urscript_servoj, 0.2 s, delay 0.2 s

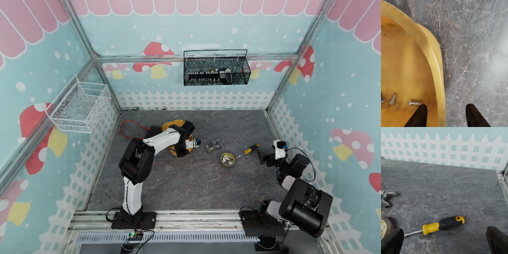R joints -37 73 17 32 -51 -18, 312 -378 135, 93 26 -27, 27 -96 -1, 93. L joints -34 114 85 -53 -5 38, 342 89 58, 15 0 -99, -94 -32 -14, 45. Camera -124 44 880, 62 -1 -78, -1 -100 0
servoj([-0.6393, 1.2655, 0.2911, 0.5537, -0.8859, -0.3116]) # right
rq_move(2) # right
servoj([-0.5986, 1.9964, 1.4836, -0.9255, -0.0813, 0.6625]) # left
rq_move(132) # left

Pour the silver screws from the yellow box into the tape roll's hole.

servoj([-0.6393, 1.2655, 0.2911, 0.5537, -0.8836, -0.3116]) # right
servoj([-0.5938, 1.9952, 1.4493, -0.8653, -0.0797, 0.6589]) # left
rq_move(255) # left
